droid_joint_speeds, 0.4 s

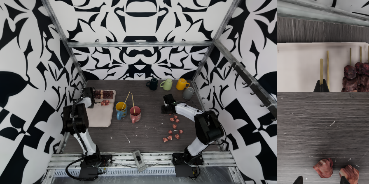R joints 19 96 56 -27 7 14, 356 -205 46, 41 2 -91, 6 -100 0, 52. L joints 12 110 68 -15 -18 -76, 439 447 48, 44 39 -81, 89 -5 46, 3. Camera -128 41 909, 62 -2 -78, -2 -100 1

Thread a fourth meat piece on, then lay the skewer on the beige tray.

[0.00, 0.00, 0.00, 0.00, 0.00, 0.00, 0.45, 0.00, 0.03, -0.02, 0.05, 0.00, 0.01, 1.00]
